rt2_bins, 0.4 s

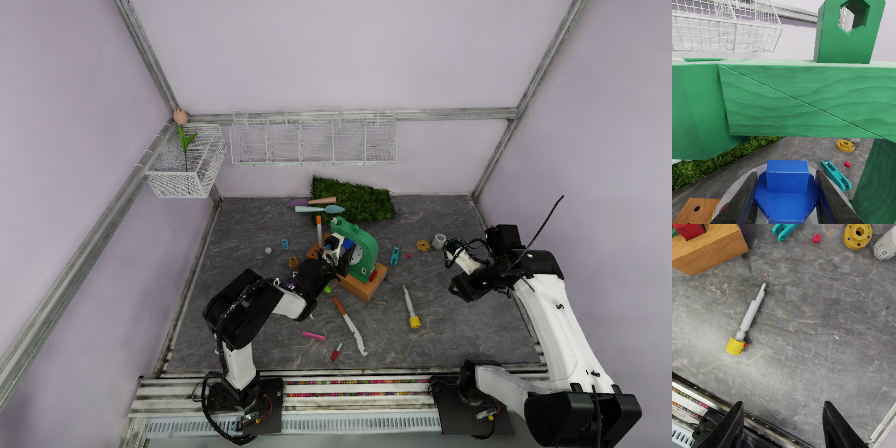R 222 -284 200, 30 18 -94, 50 -87 -1, 53. L 380 15 175, 80 -60 2, -60 -80 2, 38. Camera -113 59 888, 63 -1 -78, -2 -100 0

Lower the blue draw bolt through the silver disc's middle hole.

0 128 128 128 128 128 128 109 128 128 127 128 129 128 75
